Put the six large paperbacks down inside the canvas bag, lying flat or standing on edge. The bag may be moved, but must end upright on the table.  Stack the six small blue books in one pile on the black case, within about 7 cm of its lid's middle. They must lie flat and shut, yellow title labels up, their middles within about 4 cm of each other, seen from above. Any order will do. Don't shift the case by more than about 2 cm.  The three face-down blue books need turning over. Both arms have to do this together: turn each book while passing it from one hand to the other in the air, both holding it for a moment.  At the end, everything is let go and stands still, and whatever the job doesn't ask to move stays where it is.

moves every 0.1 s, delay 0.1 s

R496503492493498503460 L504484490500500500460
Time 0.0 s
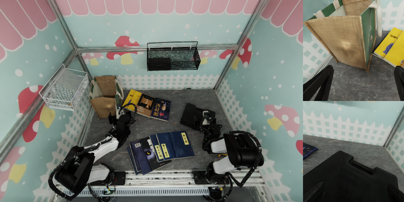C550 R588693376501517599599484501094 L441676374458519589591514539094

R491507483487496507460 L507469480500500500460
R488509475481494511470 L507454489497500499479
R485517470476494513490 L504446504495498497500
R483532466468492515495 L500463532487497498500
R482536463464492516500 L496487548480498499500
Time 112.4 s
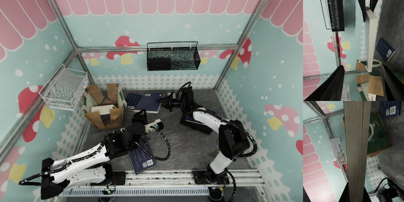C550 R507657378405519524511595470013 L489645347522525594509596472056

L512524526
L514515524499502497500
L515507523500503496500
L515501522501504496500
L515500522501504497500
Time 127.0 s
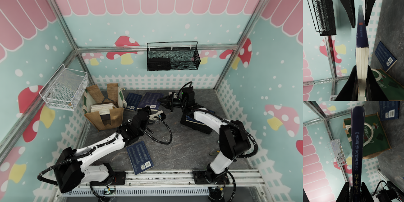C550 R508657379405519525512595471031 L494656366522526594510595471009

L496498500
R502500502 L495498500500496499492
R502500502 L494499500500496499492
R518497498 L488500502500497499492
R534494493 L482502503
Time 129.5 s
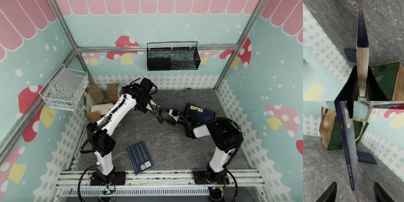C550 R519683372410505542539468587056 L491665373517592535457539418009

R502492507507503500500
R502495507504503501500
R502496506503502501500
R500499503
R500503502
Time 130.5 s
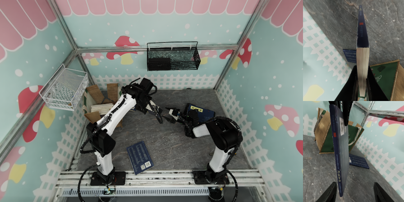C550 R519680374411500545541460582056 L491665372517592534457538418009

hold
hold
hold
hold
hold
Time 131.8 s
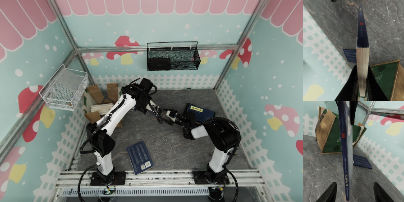C550 R514683371411502546542461582056 L491665372517592535457539418009

R485506506500506500500
R486500512501505501500
R484496514502503501500
R489495509502502501460
R494498504500502500460
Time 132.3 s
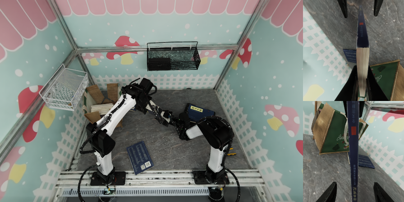C550 R507685374413503549544462581047 L491665372517592535457539418009

R499501500499501500463
R499501499499501500484
R499500500500501500492 L499501498
R500500500499501501492
R500499500499501501492
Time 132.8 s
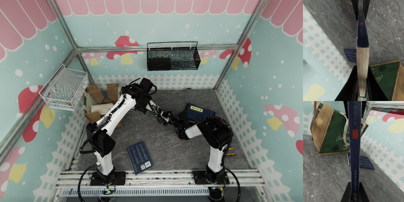C550 R506685374413503549544461581009 L491665372517592535457539419009

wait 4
L501501500499499500538
L501501500499499500538
L501501500499499500528
R500496498503499500492
R499496497504498500492
R499496497504498500492
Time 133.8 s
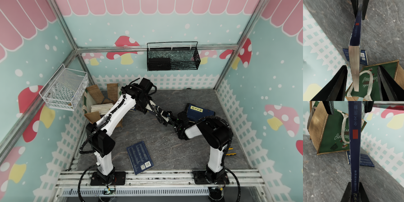C550 R506686375415505552547465581009 L491665372517592535459539418046

R499496497504498500492
R506495493503498500492 L497484493
R514496489 L493469486
R531492480492502507492 L485477486503491501460
R546482474484507514492 L477500488505482501460
R551467483477515527492 L471532492507471502479
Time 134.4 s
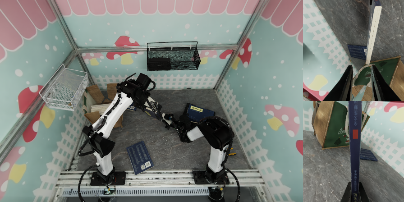C550 R512691370415510552547470583009 L488656370518590540463544418015

R546458496473520538492 L473539503513465499500
R539460512470526546492 L477538515520460496500
R537466521467530549492 L479536523524458494500
R538467526466533551492 L478534525526456494500
R539465527467535553492 L477533525527456494500
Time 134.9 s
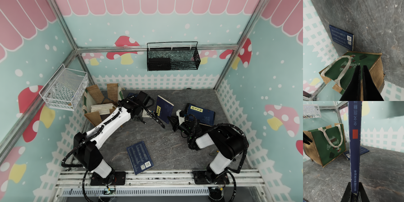C550 R528683369430502572570524567009 L477675366495586550494550414002

R540468526467535553492 L476532523528456494500
R541475526465536552492 L475532521528455494500
R549484524466538551492 L471538520527456494500
R556491519468540550492 L468546518525456496500
R565506508475542544492 L465548515521463497500
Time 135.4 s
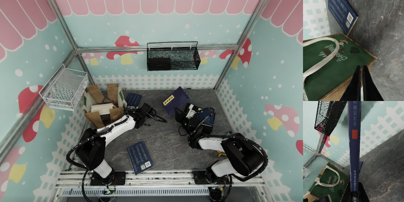C550 R541672377465503594554582518009 L468691371467572561535569437002

R571517500480542538492 L465543513519469498500
R574523492487542531492 L463538512517475498500
R577524487492541526492 L463537511516479498500
R578524482495541523492 L464539510513482499500
R577521481497540521492 L465541509512484500500
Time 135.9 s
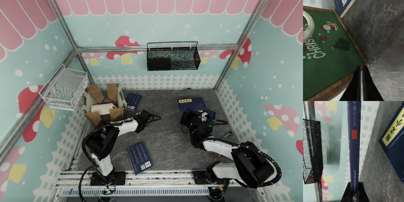C550 R565678377508517598513597482009 L455709373449564558553576463002

R554511485499529514492 L476527508510488501500
R533504490500518508492 L486514505508493501500
R515500493500510504492 L494502503506496501500
R509499495500506501492 L494500501505497502500
R507498496500504500492 L493502498503497503500
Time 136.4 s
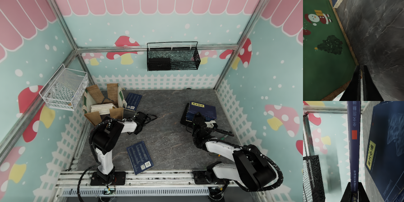C550 R580683374531522592493598479009 L450717376444561557558577474002

R507497496500504499492 L492502497502498503500
R505498497 L493503497501498503500
R503499498 L495503497
R502500499 L497502499
L498502499
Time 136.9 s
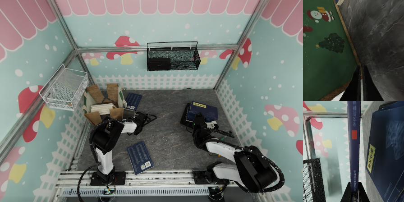C550 R582682373535522591492598479009 L448717376442558557557579478002

L499502499
L499502499
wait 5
R498507504 L494504500
R497516507 L488508500
R496523509500501500492 L484509500
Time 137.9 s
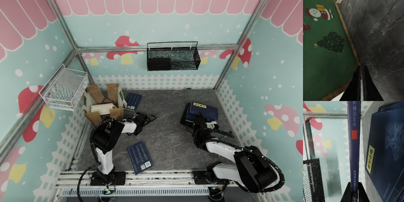C550 R582683373535522591492598479009 L447718375441558557557579478002

R496528509 L486506501
R498522505 L490502503500503499500
R499515502503501501492 L493499503500503498500
R500509499503501502532 L491496502500503498500
R499508497502500501532 L487495500
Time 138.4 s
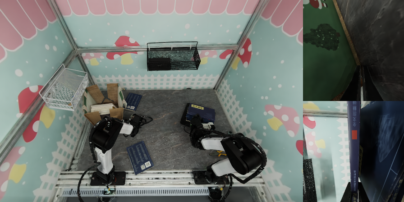C550 R581691376536523590493597478013 L441722374441558556556580477002

R496508488501500501524 L483495498500501499505
R492511479 L479495497500500501505
R490511472498500500520 L475495496499498502505
R492505470498501500520 L471495495499497503505
R493489472498501500511 L470495494498497504505
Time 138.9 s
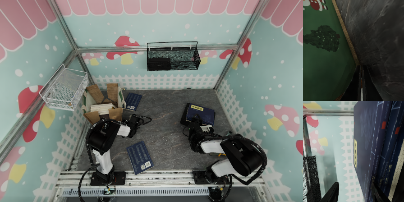C550 R577690371534520592492598482055 L439722374446560559559577476001

R494479474495500498500 L470495492498497505505
R482484491491487495500 L470495492498497505505
R470493510488475492500 L471495492498498504500
R456512526485464489500 L471495492498497504500
R446521533485456488500 L471495492498497504500
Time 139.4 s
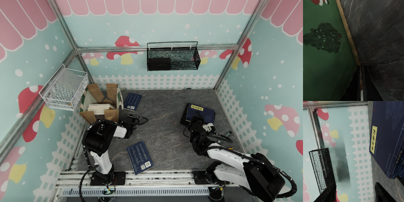C550 R571676366526515595488599488060 L434722373446560559559577477002

R437524535486451489500 L473495493498498504500
R430522534488447492500 L474495493499498504500
R425522530491446494494 L478495494499498504500
R423523526492445496494 L483495496499498504500
R421529520493445497500 L502490499499498504500
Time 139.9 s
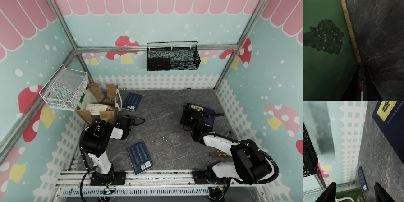C550 R552682382475530592511595472056 L428722371445560559559577476002

R421532516494446497500 L518484501499497503500
R422537511495447498500 L533479509500497499540
R424540508495448498500 L545475517503498494540
R428544505494449498500 L550476528506498484532
R430547502493449498500 L550481534506497476511
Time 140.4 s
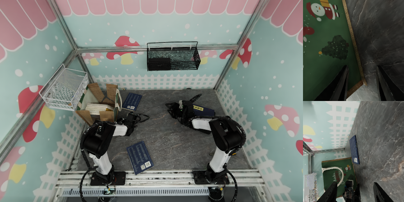C550 R524693394430536561530593479055 L438715376446559560561577479044

R452538493493462498500 L552485540507498470506
R473530483492475499500 L556486544507500466500
R490523475492485499500 L551489550507501465500
R495518481493491499500 L548491557507502465500
R497516486494493499500 L536495564507503468500
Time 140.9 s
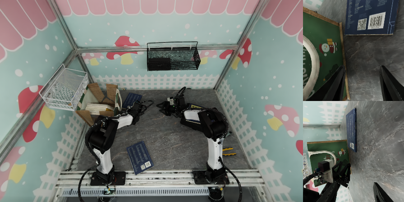C550 R511699397415538535537592488055 L453709392462566565581557490052

R497515488495495500500 L523498569507503471500
R497514491495496500500 L513499573507503475500
R498512494496497500500 L512496576508504476500
R499511496497499499500 L513493578509505478500
R500507498 L513492577509506479500
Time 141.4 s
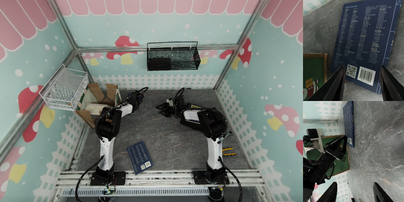C550 R510702394413539529537592487055 L458712418481570569595530496052

L513495568507506483500
L512500556504506487500
L512506545501506491500
L512509539500505494500
L510510536499505496500
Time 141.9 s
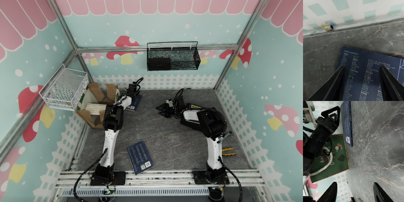C550 R509703393413540528538591485055 L457713448493565576599513498052

L507511533499504497500
L506507520498504498500
L505504507497504498500
L506501498497504499500
L507495500499504498500
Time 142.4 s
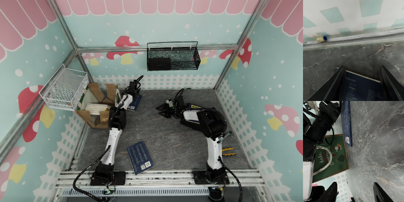C550 R510704393413541528538591485055 L458718458495566575599511497052

L507493502501504498500
L507492503502504498500
L506493503502504499500
L505494503502503499500
L503494503
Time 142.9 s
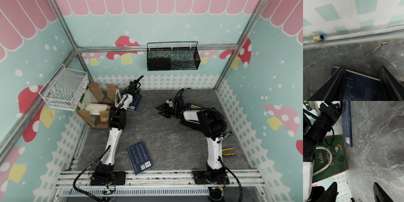C550 R510704393413541529538591486055 L459718457498567574599509495052

L501495502
L500497502
L500497502
L499497501
L499497501
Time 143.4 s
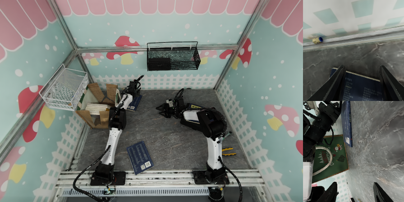C550 R510704394413541529538591486055 L459718457499567575599509493052

L499498501
hold
hold
hold
L498506501499496500494
L497512502499493500494
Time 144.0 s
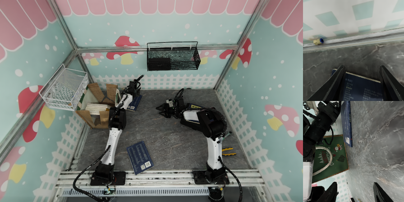C550 R510704394413541529538591486055 L459717458499566575599509494051

L497517503499493500500
L497527499497493500500
L499534496496495500500
L499535495496496500500
L500528496497497500500
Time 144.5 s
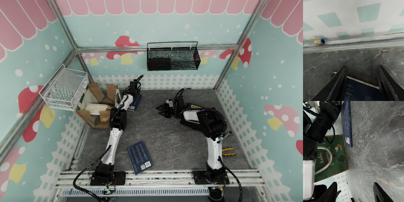C550 R510704394413541529538591486055 L459719460496564577600508498046

L500522497498498500500
L501518497498498500500
L501518496497498500500
L501518495497498500500
L500518495497498500500
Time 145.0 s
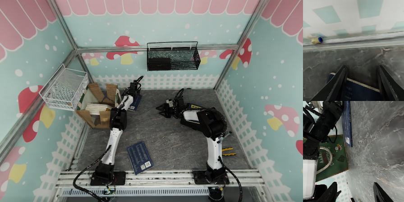C550 R510704394413541529538591486055 L458721460496564577600508499046

L500518492495498501500
L498518488492499501500
L497518485490499502500
L496518482488499502500
L496518478486499502500
L495519475484499502500
L494519471482499503500
L494519468480499503500
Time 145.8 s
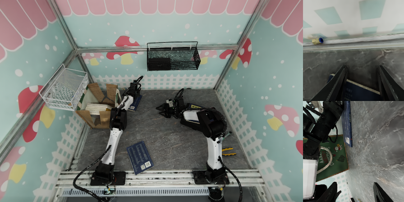C550 R510704393413541529538591486055 L458721460495563578600508500046

L493519463478499503500
L493518459476499503500
L492517453474499503500
L491517449472499503500
L490516444474498502500
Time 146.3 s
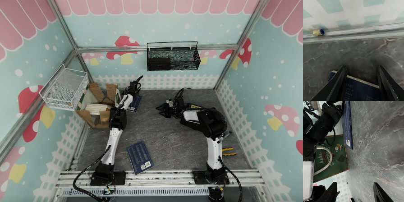C550 R510704393413541529538591486055 L457721455493570571600509500046

L489515441476498502500
L489514439480497502500
L490514442483496501500
L490515444486496502500
L491515446487497503500
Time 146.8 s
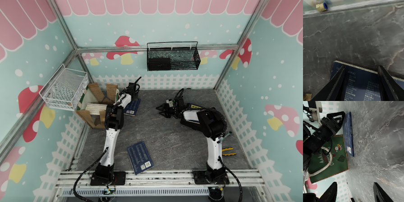C550 R510704393413541529538591486055 L455719443491578562600509503046

L490516446487497503500
L490515447488497504500
L491514447488496504500
L492514446488497504500
L493513447488497504500
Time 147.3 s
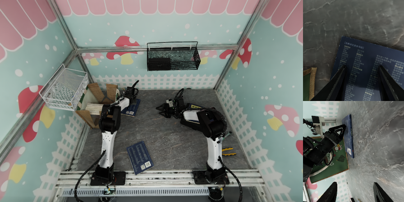C550 R510704393413541529538591486055 L451719429488578561599508509046

L494513448488498504500
L495512458488499504500
L496513467488500503500
L498504479488501503500
L499497484488501503500
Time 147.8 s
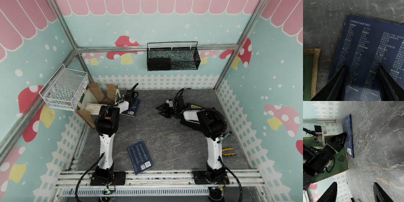C550 R510704393413541529538591485055 L450719421485579560599509513046

L504486478489501503500
L510477474491502503500
L519471463496504504522
L527465451500506506522
L531462443505507508513
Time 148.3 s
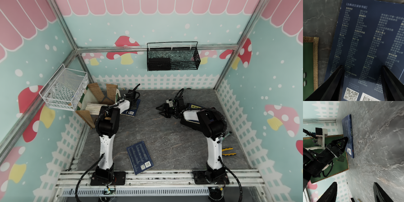C550 R510704393413541529538591485055 L453718413483584552599514509061

L532460445510508509500
L524472460512506508500
L517485472513505507500
L505499493511502504500
L496507506508500502500
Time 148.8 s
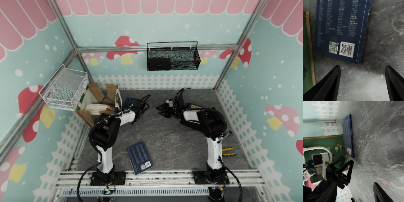C550 R510704393413541529538591485055 L466716391482580557597524497068

L495497514508499500500
L497494513506499500500
L497494507504500501500
L498494504
L497495502
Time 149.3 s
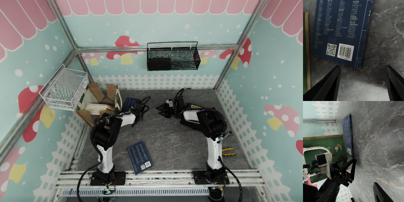C550 R510704393413541529538591485055 L465717393482577562597524499068

L497496501
L497496500
L498496501
L498496501
L499496500
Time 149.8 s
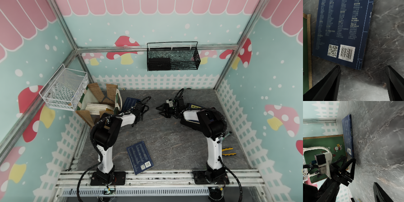C550 R510704393413541529538591485055 L465717394481576562597525499068

L500497500
L501497500
L501497500
L501497500
L501497500
L501497500
L501497500
L501497500
L501498500
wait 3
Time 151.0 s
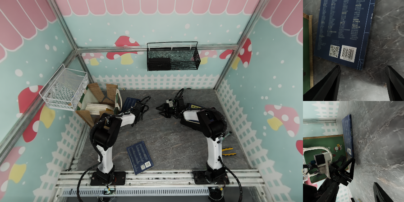C550 R510704393413541529538591485055 L464716394481576562597525499068

hold
L500500509500500500495
L499500519500500500495
L499506521
L498516519
L494527510497500500500
L492528506497501500500
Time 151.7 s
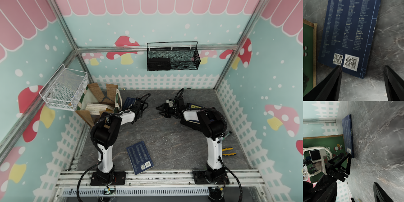C550 R510704393413541529538591485055 L464715398480574564597525501064

L488520506
L486516505
L483515503
L483513502
L483510502
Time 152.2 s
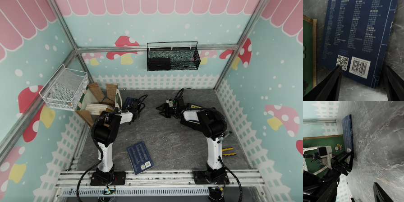C550 R510704393413541529538591485055 L457719399479575563597526501064

L481507501
L477505500
L474503499
L482503499
L490503500
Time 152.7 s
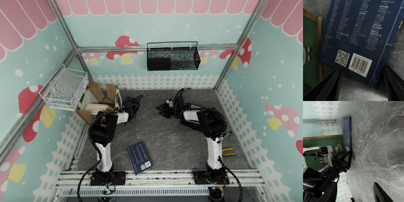C550 R510704393413541529538591485055 L451720400482575563597524499064

L490503500
L490503500
L490499500
L490494500
R479498511501502500500 L490490499
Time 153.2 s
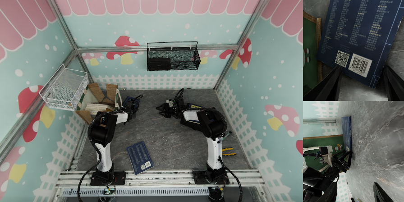C550 R510704393413541529538591485055 L451720400483576563597524497064

R459497523501504501500 L490486499499497501500
R441495534502506501500 L490483501500497501500
R436499538502508500500 L491482502500497502500
R441506539501511499500 L492485504501497502500
R445511541499512498500 L498489505
